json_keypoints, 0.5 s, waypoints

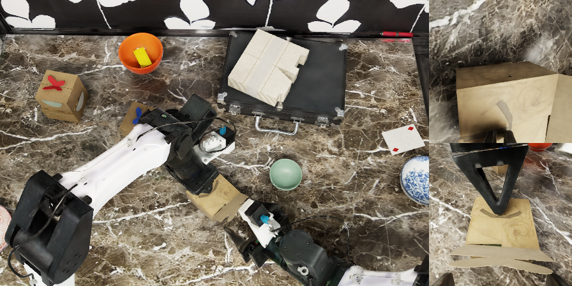R 212 -41 70, 64 67 -38, 73 -69 1, 74. L 281 34 65, -15 -32 -93, -67 -67 34, 7. Camera -1 -3 939, 40 2 -92, 1 -100 -2
{"right": {"points": [135.2, -121.9, 115.7, 177.6, -9.3, 69.7, 245.6, -73.6, 70.2]}, "left": {"points": [298.8, 72.5, 177.0, 271.9, 24.8, 69.4, 290.0, 42.9, 60.3]}}

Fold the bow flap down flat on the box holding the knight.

{"right": {"points": [170.1, -84.0, 128.8, 217.6, 23.0, 80.9, 275.3, -32.6, 81.0]}, "left": {"points": [298.9, 72.4, 177.0, 272.2, 24.8, 69.3, 289.9, 42.5, 60.4]}}
